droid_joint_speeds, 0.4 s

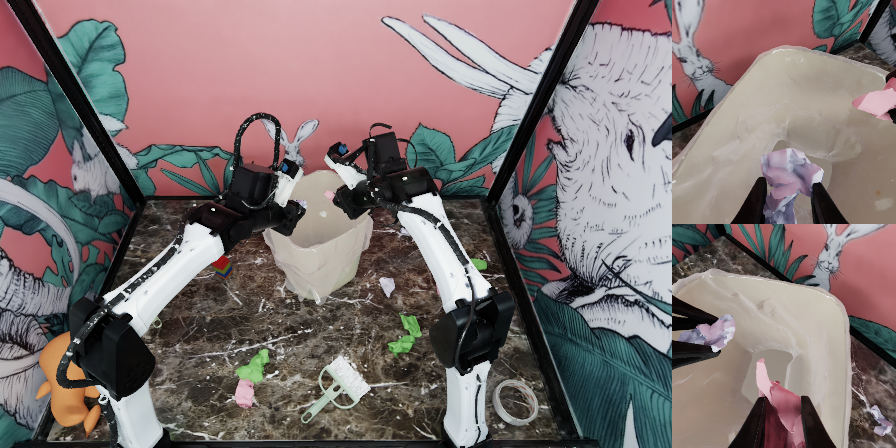R joints 21 115 126 -57 -18 -17, 472 -75 297, 51 51 -69, 70 -71 -1, 23. L joints -29 107 103 -33 3 1, 464 31 267, 65 -45 -61, -54 -84 3, 29. Camera -104 -57 912, 63 -1 -78, -1 -100 0

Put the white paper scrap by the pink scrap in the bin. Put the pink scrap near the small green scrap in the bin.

[0.00, 0.00, -0.01, 0.01, 0.00, 0.01, 0.82, -0.01, 0.00, 0.02, 0.00, -0.02, 0.00, 0.77]
